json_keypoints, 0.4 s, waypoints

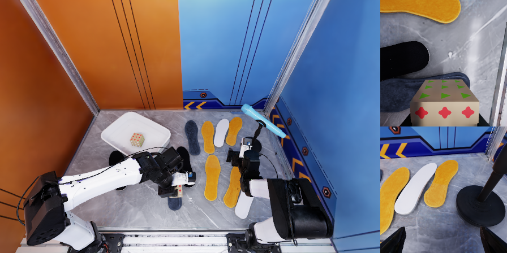R 381 -313 81, 91 -8 -41, -9 -100 -1, 92. L 187 4 97, 1 -30 -95, -100 -7 1, 55. Camera -61 -64 788, 65 0 -76, 0 -100 -1
{"right": {"points": [272.1, -303.0, 130.0, 386.4, -257.2, 81.4, 375.9, -368.3, 80.3]}, "left": {"points": [186.5, 40.1, 211.3, 149.8, 1.2, 97.5, 224.7, 6.1, 96.4]}}

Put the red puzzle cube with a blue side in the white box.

{"right": {"points": [272.2, -303.0, 130.2, 386.5, -257.2, 81.6, 376.1, -368.3, 80.5]}, "left": {"points": [301.2, 106.8, 254.6, 307.9, 57.4, 144.1, 338.5, 72.9, 144.4]}}
